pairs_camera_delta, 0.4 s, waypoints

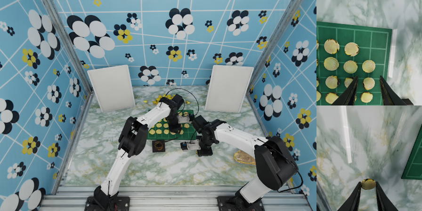R 219 248 870, -7 63 77, -4 -77 63, 31. L 116 140 969, 35 62 71, 5 74 -67, 46. Camera 882, -1 -62 -78

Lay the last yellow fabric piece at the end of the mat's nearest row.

R: position x=-15 y=-88 z=-2 rotation rx=+0.5 ry=-3.4 rz=+6.9 grip=-10 | L: position x=-92 y=-44 z=-36 rotation rx=+2.6 ry=-1.4 rz=-8.3 grip=+5
